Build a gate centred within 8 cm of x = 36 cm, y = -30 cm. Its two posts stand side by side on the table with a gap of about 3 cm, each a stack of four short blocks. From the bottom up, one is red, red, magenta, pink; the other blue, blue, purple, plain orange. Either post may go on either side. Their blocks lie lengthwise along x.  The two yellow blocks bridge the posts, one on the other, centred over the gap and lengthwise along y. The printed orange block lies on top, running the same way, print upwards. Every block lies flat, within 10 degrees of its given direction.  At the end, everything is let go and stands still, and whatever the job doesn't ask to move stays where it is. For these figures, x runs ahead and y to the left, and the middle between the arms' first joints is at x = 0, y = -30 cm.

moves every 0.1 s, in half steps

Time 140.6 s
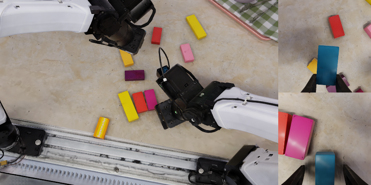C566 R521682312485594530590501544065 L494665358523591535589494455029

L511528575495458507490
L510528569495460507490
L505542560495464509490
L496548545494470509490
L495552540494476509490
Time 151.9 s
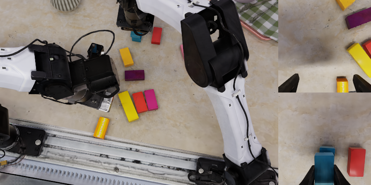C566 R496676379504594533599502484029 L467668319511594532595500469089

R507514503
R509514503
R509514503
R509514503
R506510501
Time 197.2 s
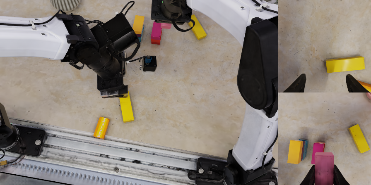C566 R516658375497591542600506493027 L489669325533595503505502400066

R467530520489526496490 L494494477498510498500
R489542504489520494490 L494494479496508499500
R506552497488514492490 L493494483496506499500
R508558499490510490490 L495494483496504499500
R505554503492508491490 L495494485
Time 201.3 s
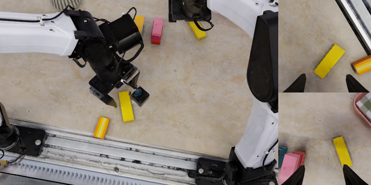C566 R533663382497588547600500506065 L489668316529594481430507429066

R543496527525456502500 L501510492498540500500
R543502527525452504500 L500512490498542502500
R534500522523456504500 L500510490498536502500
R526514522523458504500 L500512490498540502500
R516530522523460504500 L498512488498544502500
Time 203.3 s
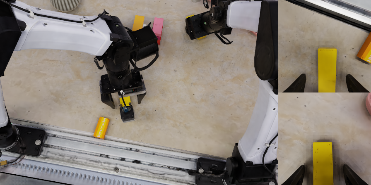C566 R545682386483585550593498536065 L489679314511595470402505482066

R495496505503494506500 L493520493492500512500
R494496503503494506500 L495514495494500509500
R496496503 L495510495493500507500
R498496502 L493510493493500507500
L493510493493500507500
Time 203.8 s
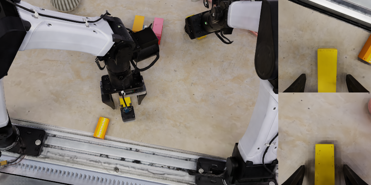C566 R544682386479584550593500538065 L489680314510595470402504482066

L493510493493500507500
L493510493493500507500
L495504495495500505500
L497500494
hold
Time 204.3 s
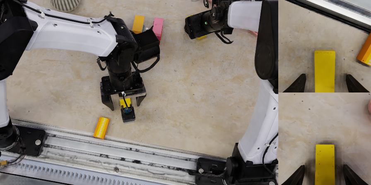C566 R544682387479584550592500538065 L488681313507594468402501482066

hold
hold
hold
hold
L500500502500500500460
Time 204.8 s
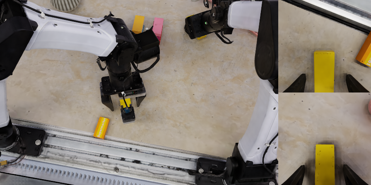C566 R544682387479584550592500538065 L488681313506594467402500482057

L500500502500500500460
L500500502500500500470
L500502500500500500489
L500502500500500500490
L500502500500500500490
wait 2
L500456502508500486490
L502408502515500473490
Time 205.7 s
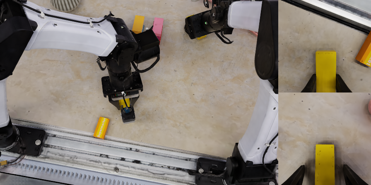C566 R544682387479584550592500538065 L488680313508594467402502482029

L508388521512484476490
L516384542509470482490
L517420562499456494490
L511448575492448503490
L504470554491458506490
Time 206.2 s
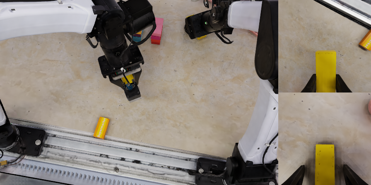C566 R544682387479584550592500538065 L493662323524594475407514465029

L508478555491458506490
L511480559489454506490
L511482553492460503490
L513480563492456503490
L514482567492454503490
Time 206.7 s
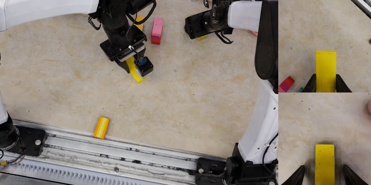C566 R544682387479584550592500538065 L495659334527594477418510444029

L514484556494460501490
L514486565494456501490
L516484568494454501490
L519486560496460501490
L519488570496456501490
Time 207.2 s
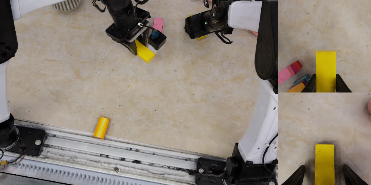C566 R544682387479584550592500538065 L499657347531593481433508426029

L515490572494452501490
L514490565496460501490
L513492573498456500490
L514492577498452502490
L514494565498460500490
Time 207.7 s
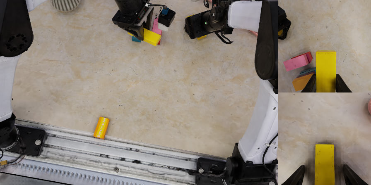C566 R544682387479584550592500538065 L503655359535593486452505412029

L513498575500454502490
L510502579500452502490
L511500573502458502490
L508512570503464504490
L505518562503468504490
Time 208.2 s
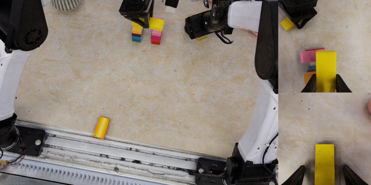C566 R544682386479584550592500538065 L506657370537593492472503404029

L506522558503472504490
L500518547503478504490
L498516535503484504490
L497516527503488504490
L498518521503492504490
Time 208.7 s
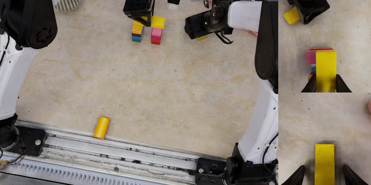C566 R544682386479584550592500538065 L507661374535593492479500402029

L498518521503492504490
L498512521505492503490
L498510521504492501490
L498510521506492501490
L498514521505494503490
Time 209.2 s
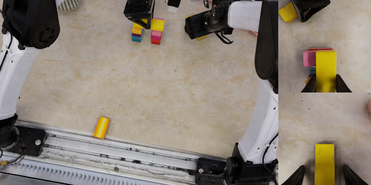C566 R544682386479584550592500538065 L507664374534594491479498402029

L498516521505494503490
L495514519505494503490
L495506519506494501490
L498500521506494501490
L497500519506494501490
L497498519506494501490
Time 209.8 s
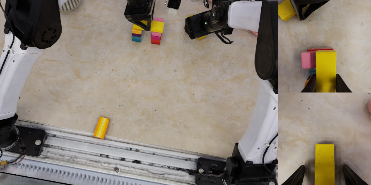C566 R544682386479584550592500538065 L506666374533594491480497402029

L497498519506494501490
L499498516506494499490
L500498510
L501498506
hold
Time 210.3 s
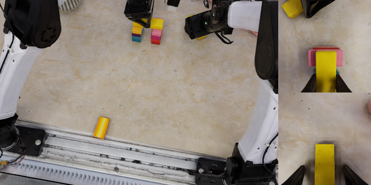C566 R544682386479584550592500538065 L506666377533594494483500402029

L499498496
L499498496
L499498494
L499498494
L499498496
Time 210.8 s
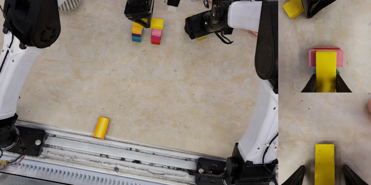C566 R544682386479584550592500538065 L506666377533594495483501401029

L499498496
L499498496
L499498496
L499498496
L499498496
L499498496
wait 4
R500500500500500500460 L500498500500502500526
R500500500500500500460 L500498500500502500526
R500500500500500500470 L500496502500502500518
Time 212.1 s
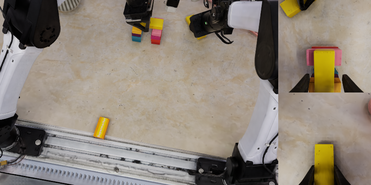C566 R544682386479584550592500538029 L506667376532594493483499401053

R500500500500500500489 L502496502
R500500500500500500489 L505496505
R500500500500500500489 L507496505
L507480505503500495500
L505470503505500495500
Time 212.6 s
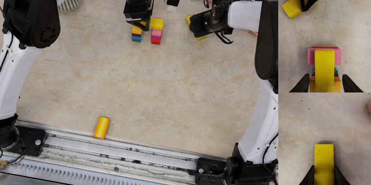C566 R544682386479584550592500538029 L506666376533594494483500401053

R500488500 L502444502508500490500
R500476500504500499490 L502416502512500488500
R500468500506500501490 L502398502516500485500
R498440502514500501490 L497414484512492486500
R499416504518500501490 L490442469506482487500
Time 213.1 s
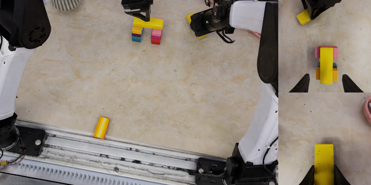C566 R544679386479583551592500538029 L506654377538592500483507402053

R499412506520500500490 L485472462501478492500
R491408506514488501490 L485490452498468490500
R482416499506478501490 L488498443500458486500
R481444497500478500490 L491498461502464487500
R465442498500468500490 L494490467505460485500
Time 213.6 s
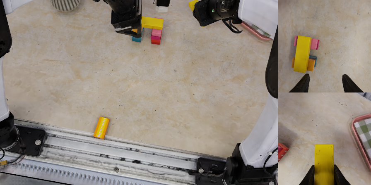C566 R543664386476580556590496544029 L499653362540592502501502400053

R452444492500458500490 L497490470507454482500
R452450494500460502490 L488502468504458487500
R444452492502456502490 L491500459503456485500
R430458486500452502490 L491500459505452483500
R432466486500456502490 L488502466506458487500
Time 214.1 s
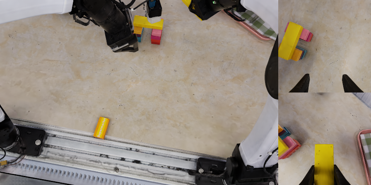C566 R538657385467580550580496559029 L495655352543590510521501402053

R425470487500452502490 L487502464506454487500
R422480483498450500490 L487502464505448485500
R432490486496456501490 L486508468504454487500
R426498483494454501490 L483508462504452487500
R423508479492452499490 L483508462503448485500
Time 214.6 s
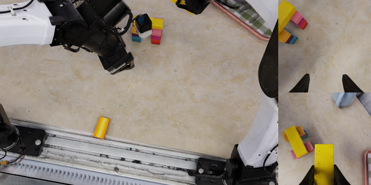C566 R527650384457580542563493577029 L491656339543588519542499409053

R432508482492458499490 L482510467504454487500
R425510479494454501490 L479510463504450487500
R423510477494450501490 L479510463504444487500
R434512481494458501490 L478512469504450489500
R429518478494454501490 L475514464504448489500
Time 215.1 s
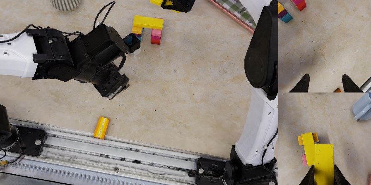C566 R515650381450582529540492591029 L486660325541587528563496422053

R426524473494452499490 L471516463504444487500
R435524479494458501490 L472516470504448489500
R447540479492468501490 L469518465504446489500
R462552480488478502490 L465522462505442491500
R471550487488484502490 L464522470505448495500
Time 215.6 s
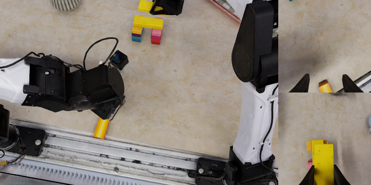C566 R507654379448584518522492597029 L482664313537586536578493438053

R476548488489488504490 L459526467505444495500
R478542490489490504490 L456528467505440495500
R480530491491492506490 L457530473506446497500
R480532491489494506490 L457536475506452499500
R480532491489494506490 L461532487508456499500
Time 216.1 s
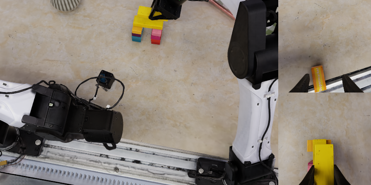C566 R506659379449585515521495598029 L477668303529586542591489459053

R480532491489494506490 L463532488510462500500
R480530491491494506490 L468528491510468500500
R481524493493494505490 L474526503511476502500
R481520493493494505490 L477524510511482502500
R480520491493494505490 L482524513513488504500
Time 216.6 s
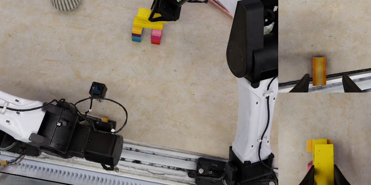C566 R506661379449585514521496598029 L475672298524586544595488471053

R480518491493494505490 L482524513513492506500
R480518491493494505490 L486520515513494504500
R480518491493494505490 L487520517513494506500
R482516493495494505490 L489522516513496506500
R489506496497496505490 L489520516513496506500
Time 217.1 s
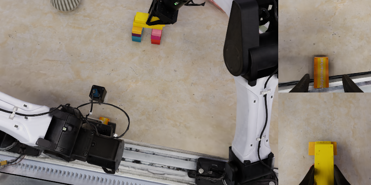C566 R504664377447585510519500598029 L474675298521586546596491473053

R494496501 L491514516513498504500
R498496502 L491508516513498502500
L489508516513498504500
L487508517513498504500
L487508517513498504500
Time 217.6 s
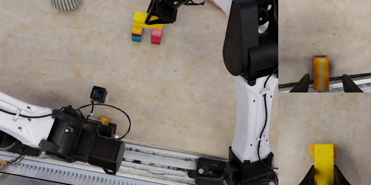C566 R504663378446584510518500598029 L474676298521586547596492473053

L488506514511498502500
L494502511506498501500
L499500506
hold
hold
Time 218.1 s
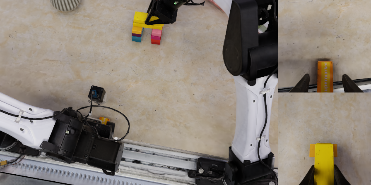C566 R504663377446584509518500598029 L473677300519584551596494473053

hold
hold
R502500502500500498525 L500506498498500502500
R502500500500500498525 L497510496499498504500
R502486500504500499518 L497516496499500506500
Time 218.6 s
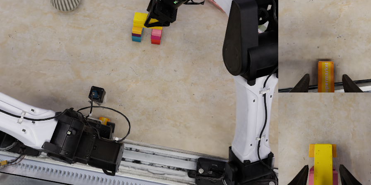C566 R504663378446584510518500598052 L472678300518584551596496474053

R502474500506500501500 L499520496501500506500
R502446500513500502500 L502516498
R502416500519500505500 L503512495499500504500
R502394500523502506500 L503506495
R531392492519502505500 L503506495
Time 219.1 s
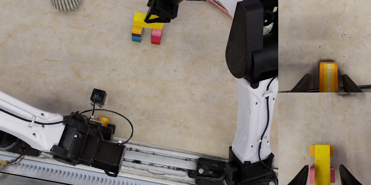C566 R503658378445583513518496598052 L472681300514584552597500474053

R556410482511502502500 L505504495
R565438478 L505502495
R579462474498500498500 L505502495
R580472468 L503500495
R582476459498496500500 L503500495
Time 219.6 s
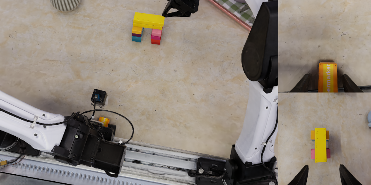C566 R517649377446583516520494598052 L472681300514584552597499474053

R558476463 L503500495
R558480461498494500500 L503500495
R562486460498494500500 L504500497
R571490455496494501500 L504500497
R558488459
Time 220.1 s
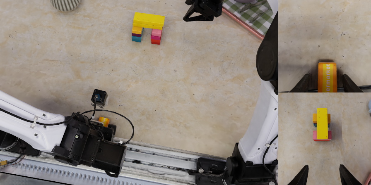C566 R530649373446583514519496598052 L472681300515584552597499474053

R552486462498496500500
R540484464
R536486463498494500500
R532486466
R523484469
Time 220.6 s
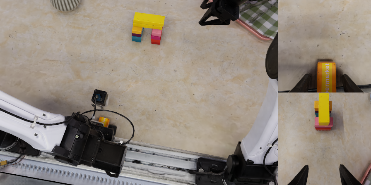C566 R541650370447584512519498598052 L472681300515585551597499474053

R517484471
R513484471498498502500
R515482473
R514482473
R512482476
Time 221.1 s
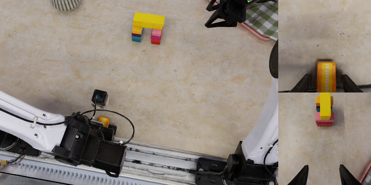C566 R545651369447584511518498598052 L472681300515585551597499474053

R510482476498498502500
R510482476
R508482476
R505482481
R499482482
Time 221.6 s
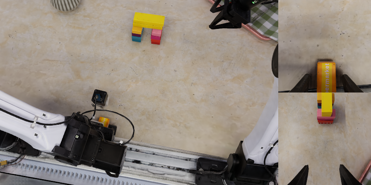C566 R547651368447584510518499598052 L472681300515585551597499474053

R497482484
R497482484
R497482484
R498482486
R498486488
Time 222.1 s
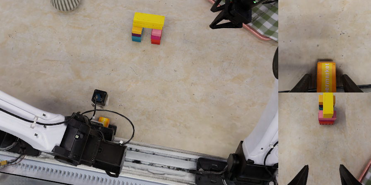C566 R547648366446584511517498599052 L472681300515585551597499474053

R499494492
R499504496
R500506498
R500506500
R500504502
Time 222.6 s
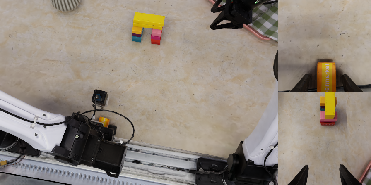C566 R547648365446583510517499599052 L472681300515585551597499474053

hold
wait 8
L500500500502500502463
L500500500502500502463
L498498500500500502480
L496500501500500502490
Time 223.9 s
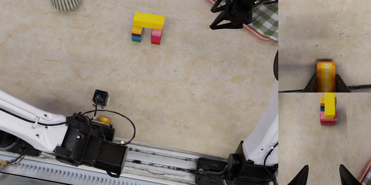C566 R547648365446583510517499599052 L473681300515585551597499474028

L496500501500500502490
L496500501500500502490
L496500501
L496500501
L500498520
L505496542
L507496541
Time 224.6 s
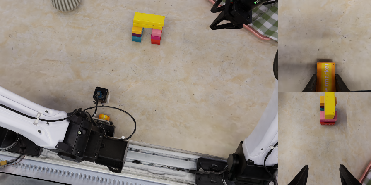C566 R547648366446583510517499599052 L472681302513585552597501474028

L508496533
L508454513497504482490
L509414505496504466490
L516396522497516470490
L519406539503530483490
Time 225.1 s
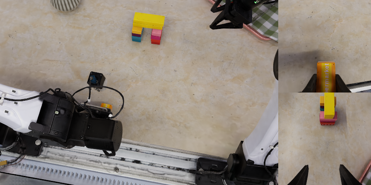C566 R547648366446583510517499599052 L475668307526582550595487472028

L521440561508544501490
L532456565510554508490
L532468545507548505490
L546466543508552501490
L557460549507558495490
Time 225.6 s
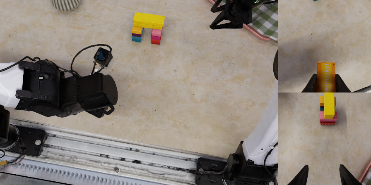C566 R547648366446583510517499599052 L475663318530583547588495453028

L555460545506546491490
L562454552508550488490
L568450553508558486490
L561456546508548486490
L564458554508552488490
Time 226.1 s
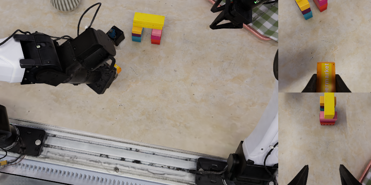C566 R547648366446583510517499599052 L480659330539584539574497432028

L567460555508558488490
L562462550508548486490
L563458556510550486490
L565456557512556486490
L560460550510548486490
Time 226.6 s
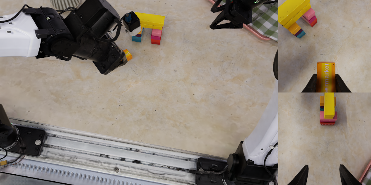C566 R547648366446583510517499599052 L487656342547584529554499416028

L555462557510550488490
L557462557510556490490
L551466548508548490490
L546468555508548490490
L546472553507554493490
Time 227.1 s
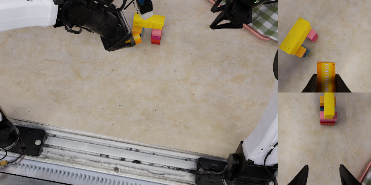C566 R547648366446583510517499599052 L493653352551583520535501406028

L543474547506546491490
L542476553506548491490
L542478551505554493490
L541478546505546491490
L537482550505548493490
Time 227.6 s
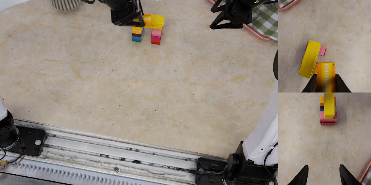C566 R547648366446583510517499599052 L501650366554584508508504400028

L532488543501550496490
L533486539501542494490
L524502534501534494490
L516514520497526494490
L523512524497522492490
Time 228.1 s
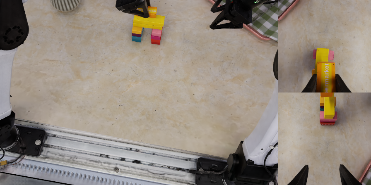C566 R547648366446583510517499599052 L505651375552585498488505401028

L520516519495516493490
L514516510495512493490
L511516502495508493490
L511512502494506491490
L513504504496504489490
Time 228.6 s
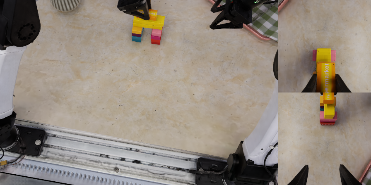C566 R547648366446583510517499599052 L506656376550587493484502401028

L513506506496504489490
L513510506496504491490
L513514506494504491490
L513514506494502491490
L513504506496502489490
